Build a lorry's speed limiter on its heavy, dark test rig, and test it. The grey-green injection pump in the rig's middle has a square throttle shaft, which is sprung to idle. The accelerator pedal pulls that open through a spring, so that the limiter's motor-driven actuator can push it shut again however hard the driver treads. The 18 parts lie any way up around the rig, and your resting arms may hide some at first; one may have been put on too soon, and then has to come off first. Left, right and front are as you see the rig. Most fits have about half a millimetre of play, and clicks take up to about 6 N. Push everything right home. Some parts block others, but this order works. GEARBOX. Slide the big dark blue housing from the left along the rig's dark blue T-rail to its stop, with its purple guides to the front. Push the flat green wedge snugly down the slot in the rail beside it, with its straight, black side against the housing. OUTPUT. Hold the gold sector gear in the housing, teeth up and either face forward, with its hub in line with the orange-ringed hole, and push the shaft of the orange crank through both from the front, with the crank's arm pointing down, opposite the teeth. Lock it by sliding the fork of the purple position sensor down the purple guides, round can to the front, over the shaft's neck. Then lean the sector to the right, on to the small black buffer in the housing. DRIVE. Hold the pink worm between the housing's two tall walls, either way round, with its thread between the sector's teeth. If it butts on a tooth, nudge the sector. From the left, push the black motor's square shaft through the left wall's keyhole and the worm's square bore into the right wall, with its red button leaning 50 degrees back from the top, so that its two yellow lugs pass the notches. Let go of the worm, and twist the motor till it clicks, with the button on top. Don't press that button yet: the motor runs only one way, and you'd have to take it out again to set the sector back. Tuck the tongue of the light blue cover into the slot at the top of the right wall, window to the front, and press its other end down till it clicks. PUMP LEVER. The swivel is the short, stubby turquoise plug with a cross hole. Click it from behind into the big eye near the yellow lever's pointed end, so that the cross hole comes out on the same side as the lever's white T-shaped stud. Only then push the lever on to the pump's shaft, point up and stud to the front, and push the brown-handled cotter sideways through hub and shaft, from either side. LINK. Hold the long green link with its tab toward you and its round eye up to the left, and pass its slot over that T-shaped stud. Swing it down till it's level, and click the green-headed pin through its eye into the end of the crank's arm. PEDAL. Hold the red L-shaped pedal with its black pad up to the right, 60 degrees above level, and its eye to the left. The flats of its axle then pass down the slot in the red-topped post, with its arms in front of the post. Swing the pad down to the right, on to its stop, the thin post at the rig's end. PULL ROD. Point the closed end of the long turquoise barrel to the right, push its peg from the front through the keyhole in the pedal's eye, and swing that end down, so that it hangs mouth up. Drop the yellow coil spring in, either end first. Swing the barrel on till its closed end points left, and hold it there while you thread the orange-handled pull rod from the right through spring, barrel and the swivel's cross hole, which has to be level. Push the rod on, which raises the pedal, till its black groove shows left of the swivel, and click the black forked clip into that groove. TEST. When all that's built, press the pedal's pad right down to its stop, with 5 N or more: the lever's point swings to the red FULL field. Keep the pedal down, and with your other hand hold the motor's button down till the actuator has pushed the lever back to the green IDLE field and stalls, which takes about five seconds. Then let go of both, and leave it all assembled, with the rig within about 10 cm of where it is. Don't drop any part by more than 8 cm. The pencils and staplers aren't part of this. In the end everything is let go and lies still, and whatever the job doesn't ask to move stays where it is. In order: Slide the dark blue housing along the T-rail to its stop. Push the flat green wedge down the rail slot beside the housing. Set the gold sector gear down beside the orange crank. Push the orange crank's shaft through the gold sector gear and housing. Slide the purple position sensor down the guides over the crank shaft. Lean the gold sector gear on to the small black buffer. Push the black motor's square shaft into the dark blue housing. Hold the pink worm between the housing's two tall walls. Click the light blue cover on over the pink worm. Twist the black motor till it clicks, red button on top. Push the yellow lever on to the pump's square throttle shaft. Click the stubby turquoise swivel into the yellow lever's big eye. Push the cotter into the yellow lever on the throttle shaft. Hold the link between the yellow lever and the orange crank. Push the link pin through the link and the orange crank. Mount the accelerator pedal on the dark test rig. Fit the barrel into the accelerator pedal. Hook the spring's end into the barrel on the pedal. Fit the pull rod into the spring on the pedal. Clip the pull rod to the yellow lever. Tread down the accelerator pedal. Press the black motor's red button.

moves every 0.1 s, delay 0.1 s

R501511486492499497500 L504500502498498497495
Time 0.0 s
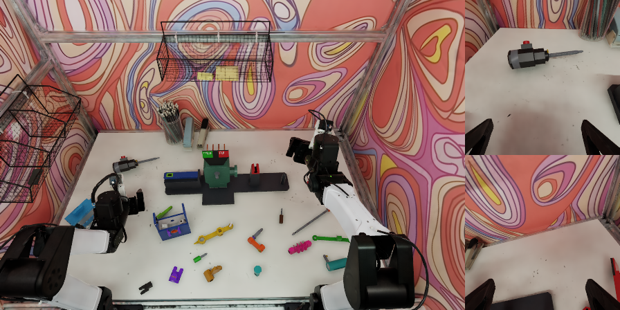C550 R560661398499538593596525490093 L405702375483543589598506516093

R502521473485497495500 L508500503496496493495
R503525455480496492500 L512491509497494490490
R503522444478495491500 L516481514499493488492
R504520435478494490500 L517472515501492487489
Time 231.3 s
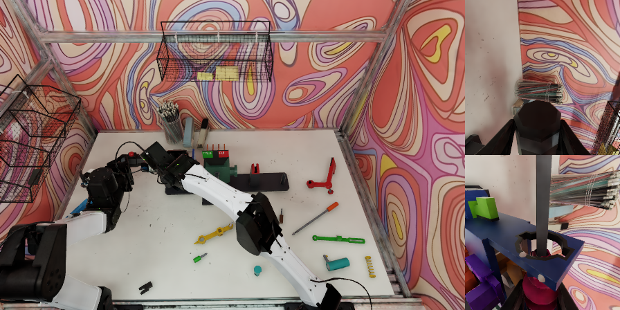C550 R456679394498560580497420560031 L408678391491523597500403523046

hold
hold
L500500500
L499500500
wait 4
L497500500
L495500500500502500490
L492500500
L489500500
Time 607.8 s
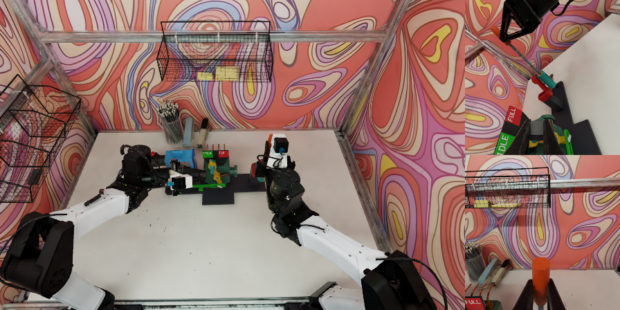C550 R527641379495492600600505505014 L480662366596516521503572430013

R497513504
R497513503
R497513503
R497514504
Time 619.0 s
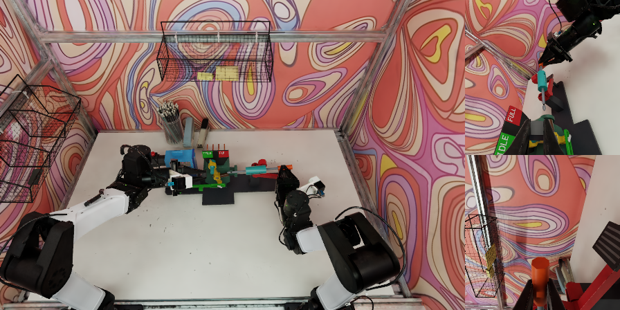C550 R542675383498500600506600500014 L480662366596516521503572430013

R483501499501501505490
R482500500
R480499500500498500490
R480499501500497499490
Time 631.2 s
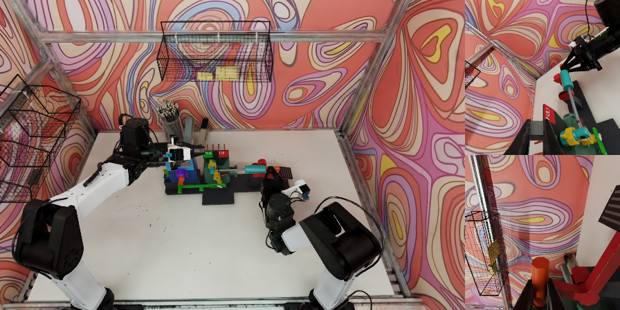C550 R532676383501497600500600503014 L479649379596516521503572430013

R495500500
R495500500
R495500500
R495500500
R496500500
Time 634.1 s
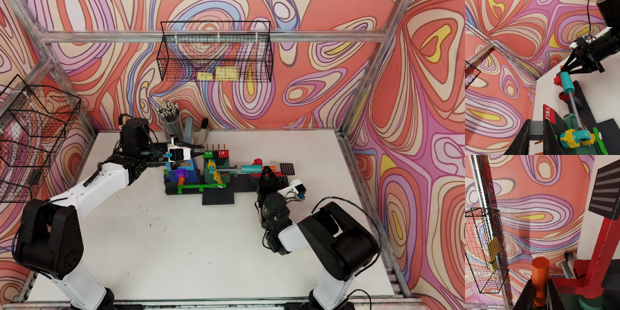C550 R528676382500497600500600503014 L479649379596516521503572430013

R492501499
R493500499
R494500499
R493500500
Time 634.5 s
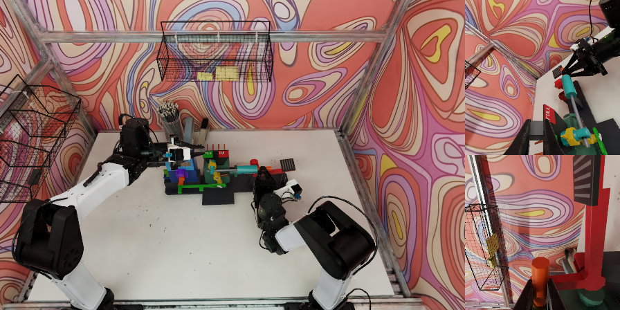C550 R525676382499498600499600502014 L479649379596516521503572430013

R492500500
R493499500
R497499499
hold
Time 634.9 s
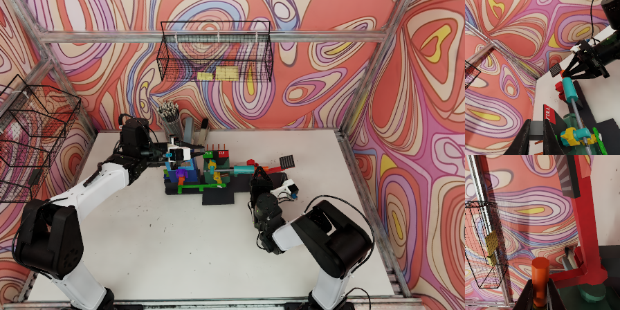C550 R522676382499498600499600502014 L479649379596516521503572430013

hold
hold
L501504496501500500490
L503507492503500500490
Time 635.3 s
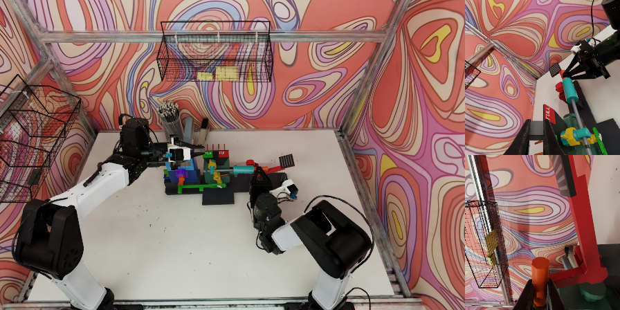C550 R522676382499498600499600502014 L479649379596516521503572431013

L503517485
L502523479
L503522475502500500490
L504516473503500500490
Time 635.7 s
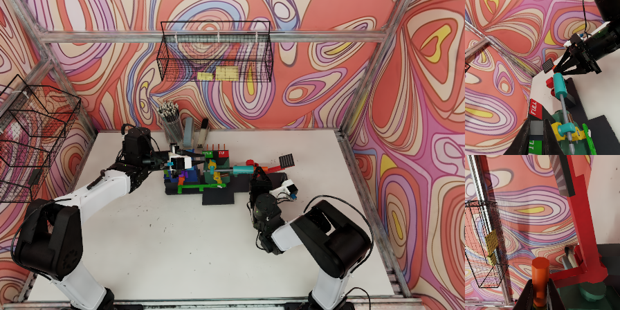C550 R522676382499498600499600502014 L478658376596518521503570429013

L503511479503500500490
L502511484
L500508493
L499508498502500500490
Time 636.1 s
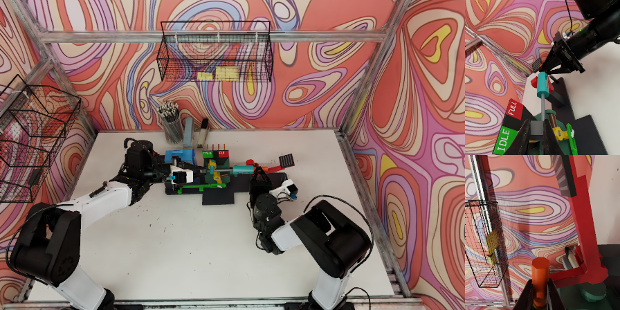C550 R522676382499497600500600503014 L479665371596518521502570429013

L499506503
L499509506
L500511506500500500490
L500509505
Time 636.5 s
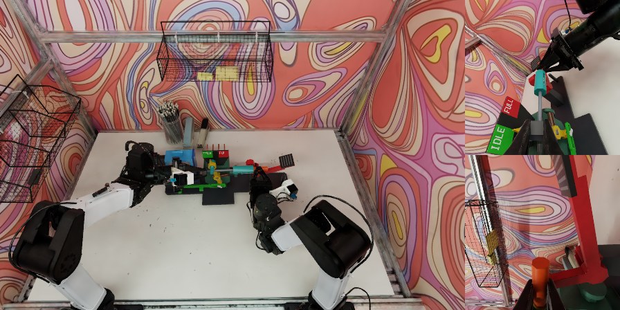C550 R522676382499497600500600503014 L479667371596518521502570429013

L500503503
hold
hold
hold
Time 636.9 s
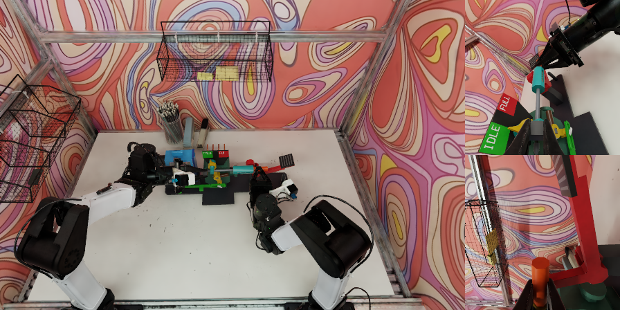C550 R522676382499497600500600503014 L480669372596518521502570429013

hold
hold
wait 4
L499500499
hold
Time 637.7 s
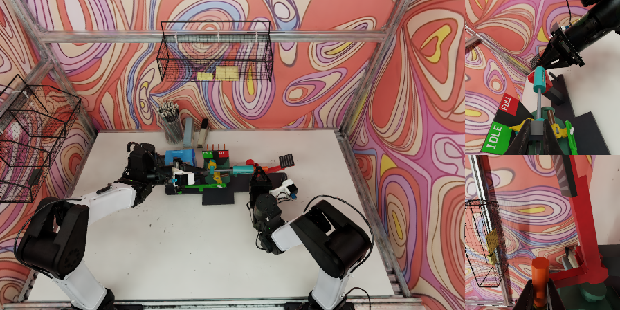C550 R522676382499497600500600503014 L479669373596518521502571430013

L499501500
L499503501500500499490
L499504502
L499505503
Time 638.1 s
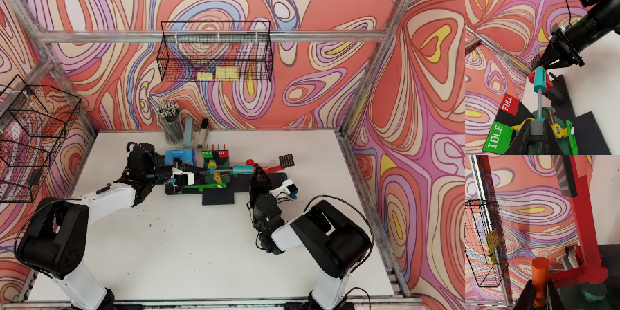C550 R522676382499497600500600503014 L479669373596517521502571430013

L499507502
L500506502
L500506502
L500505502497500500490
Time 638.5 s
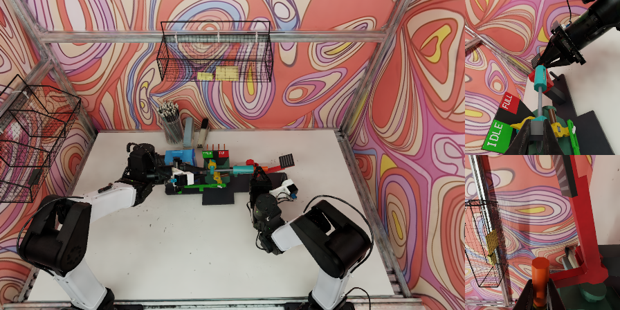C550 R522676382499497600500600503014 L479670374596517521503572431013

L499504502
L499502501
hold
hold
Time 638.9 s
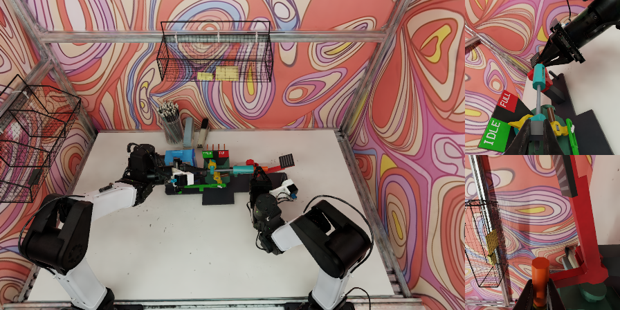C550 R522676382499497600500600503014 L479671374596517521503571430013

hold
L497508506497497502490
L494514510495494503490
L491521515494491505490
L489527518492489506490
L488531519491489506490
L486535519490488507490
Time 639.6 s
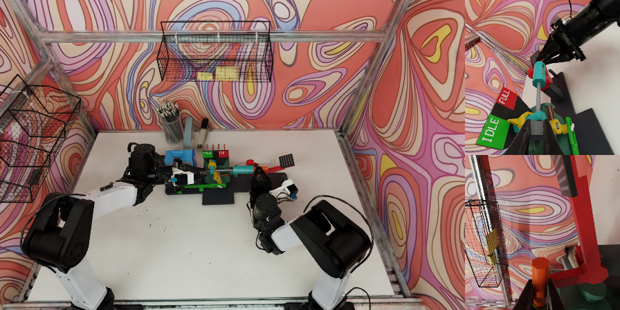C550 R522676382499497600500600503014 L479672375596517521503571429013

L487530514491490506490
L488528513491490506490
L493519506493494504490
L498510500496498502490
L500504498498500501490
L503497496499501500490
L502498497
L502498497
L502499498
L502499498
L501499498
L501499498
L501499498
L501499498
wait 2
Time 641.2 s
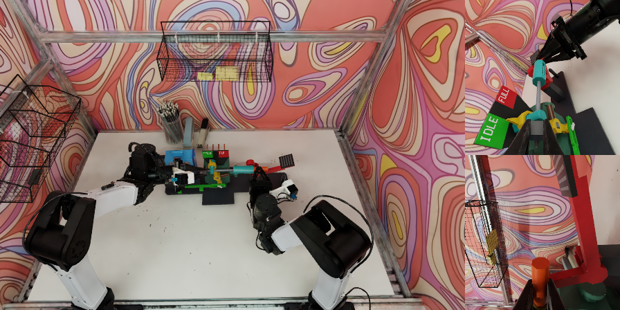C550 R522676382499497600500600503014 L479672376596517521503571429013

L499498500
L498497500501500500490
L500495498502501499490
L502494496502502499490
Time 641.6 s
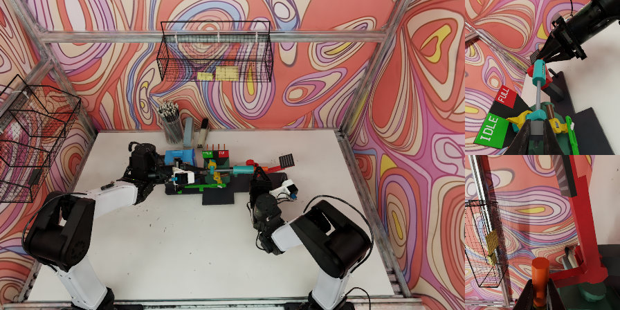C550 R522676382499497600500600503014 L479672376596518521503570429013

L503494496503503498490
L502494496503503498490
L502494497503503498490
L502494497503503498490
L502494497503503498490
L502494497503503498490
L502494497503503498490
L502494497503502498490
L502495497503502499490
L501495497503502499490
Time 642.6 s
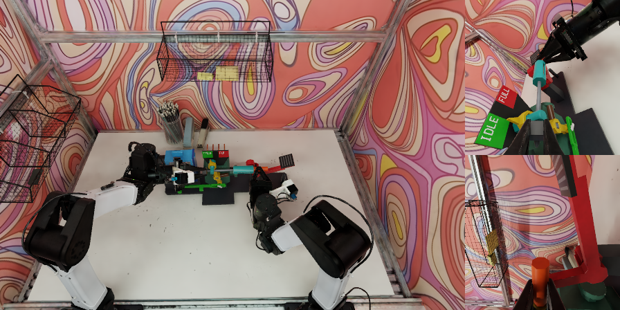C550 R522676382499497600500600503014 L479672376596517521503570428013

L501495497503502499490
L501496498503502499490
L501496498
hold
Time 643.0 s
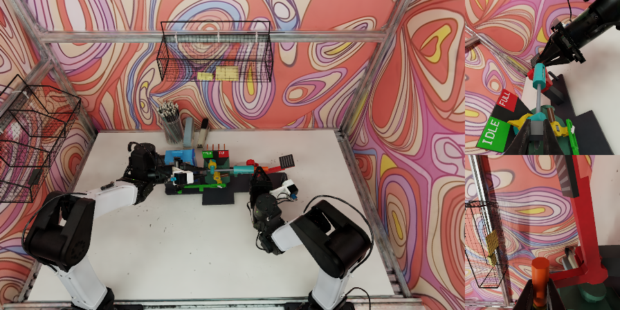C550 R522676382499497600500600503014 L479671374597515518502571430013

L499502503500497501490
L499503504499496502490
L499504505499496502490
L499504505499496502490
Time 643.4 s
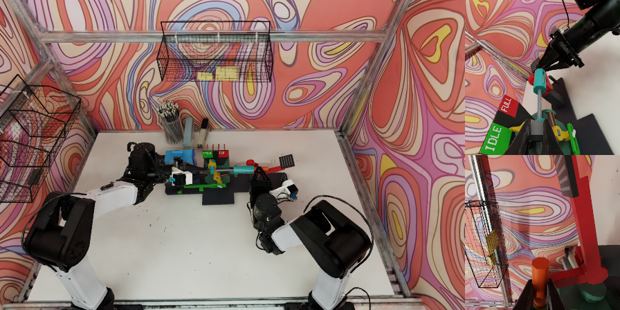C550 R522676382499497600500600503014 L479669374598514516501572431013

L498505505499497502490
L498506504498497502490
L498505504498498501490
L498505504498498501490
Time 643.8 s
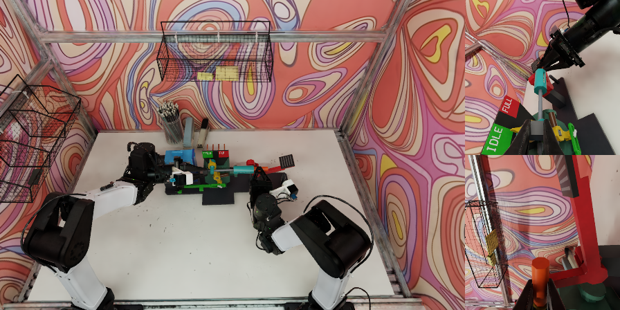C550 R522676382499497600500600503014 L480669374597514517501573431013

L499505503
L499504503
L499504503
L499503502
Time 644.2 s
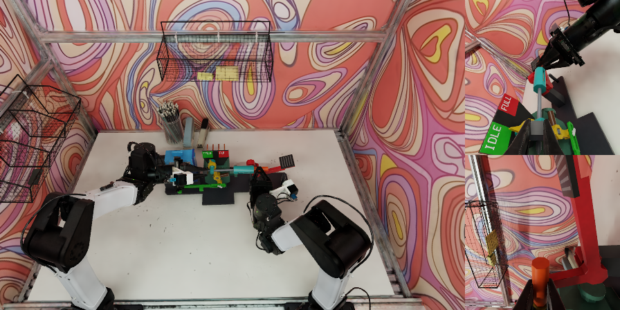C550 R522676382500497600500600503014 L479670374597515518502572430013

hold
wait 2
L500502500500499500490
L500503501499498501490
L500503501499498502490
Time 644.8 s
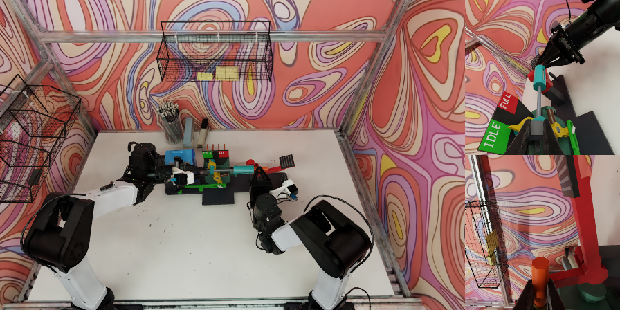C550 R522676382500497600500600503014 L479670374597516519502572430013

L499502501498497502490
L499502501
hold
L499501501
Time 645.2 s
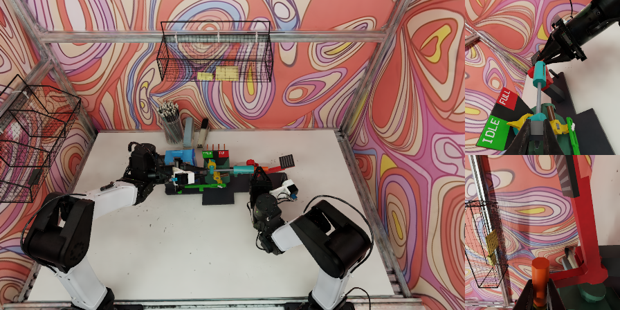C550 R522676382499497600500600503014 L479671375596518521503571430013

L498501502
L498501502
L499501501
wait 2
L496507506498497502490
L492512510496494503490
L491519513495492504490
L489525515493491505490
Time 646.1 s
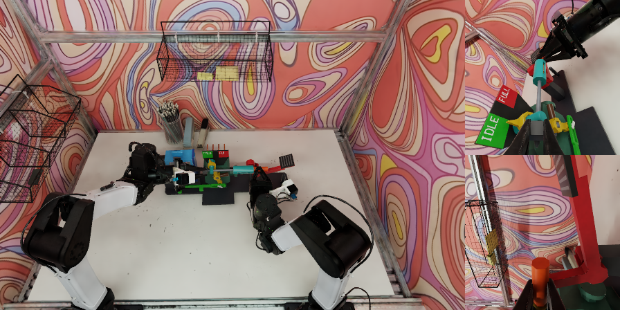C550 R522676382499497600500600503014 L479672376596519523503571429013

L488529516492490505490
L486533517491489506490
L487531515491491505490
L488530513491492505490
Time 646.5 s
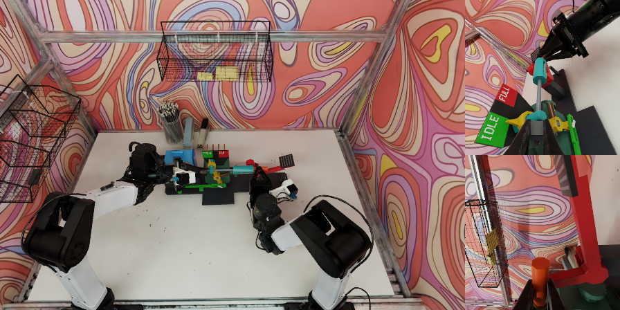C550 R522676382499497600500600503014 L479672376595519523503571430013

L493521507493496503490
L498512501496499501490
L500506499498501500490
L503499497499502499490
L502499497
L502499497
L501499498
L501500498
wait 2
R502500501500501500490 L500500500500500500514
R504499501501502500490 L500500501500499500512
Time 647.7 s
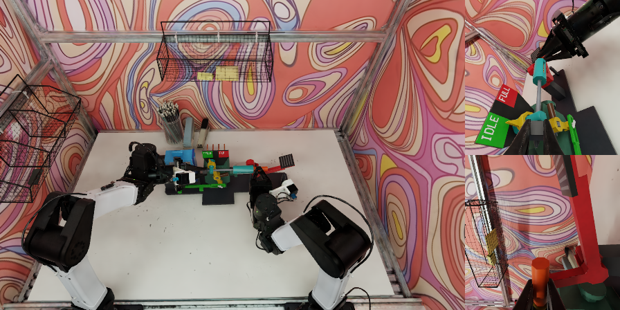C550 R522676382499497600500600503014 L479672376596519523503571430014

R504499501 L500500500500500500509
R503499501 L500500498
R504499501 L493499496499502500500
R505499501501501500490 L487499494
